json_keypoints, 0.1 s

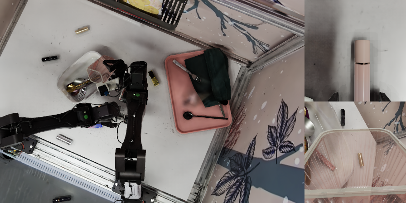R 451 4 153, 14 91 -38, 55 25 80, 67. L 295 -103 22, 21 -40 -89, -97 -19 -14, 46. Camera 321 -254 1115, 8 4 -100, 39 -92 0
{"right": {"points": [434.1, -105.5, 198.4, 427.0, -6.8, 117.8, 474.8, 15.0, 187.5]}, "left": {"points": [269.5, -54.3, 129.1, 262.5, -108.9, 17.5, 326.9, -96.2, 26.9]}}

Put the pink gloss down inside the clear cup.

{"right": {"points": [434.5, -105.5, 201.2, 439.2, -1.6, 137.0, 464.4, 10.1, 174.6]}, "left": {"points": [269.5, -54.2, 129.1, 262.4, -108.9, 17.4, 327.0, -96.2, 26.9]}}
